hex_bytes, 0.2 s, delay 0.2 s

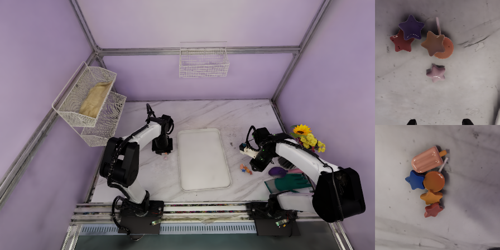R 335 783 335, 0 100 -1, 72 0 70, 32. L -135 784 418, -1 100 -1, 100 1 9, 31. Camera 861, -1 79 61, 100 1 0

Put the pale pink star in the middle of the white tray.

7FF7FF804800800800A9881D7F58FD7FA80980CAAF
